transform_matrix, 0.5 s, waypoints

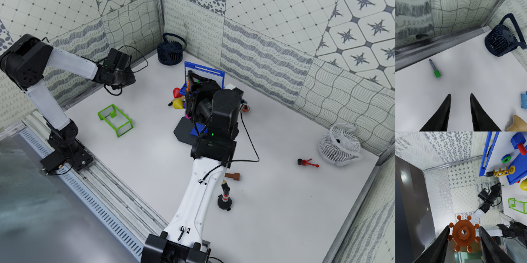R 275 -61 379, 38 93 0, -18 8 -98, 47. L 366 391 76, 60 40 -69, 75 -57 32, 32. Camera -112 -423 856, 46 40 -79, 66 -75 0
right matrix: 0.908 -0.182 0.378 0.275 -0.370 0.079 0.926 -0.061 -0.198 -0.980 0.004 0.379; gripper: 0.047
left matrix: 0.270 0.754 0.598 0.366 0.712 -0.575 0.403 0.391 0.648 0.317 -0.692 0.076; gripper: 0.032

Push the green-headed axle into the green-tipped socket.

right matrix: 0.908 -0.181 0.378 0.275 -0.370 0.079 0.926 -0.061 -0.198 -0.980 0.005 0.380; gripper: 0.003
left matrix: 0.089 0.960 0.265 0.354 0.663 -0.256 0.704 0.420 0.743 0.113 -0.659 0.060; gripper: 0.031
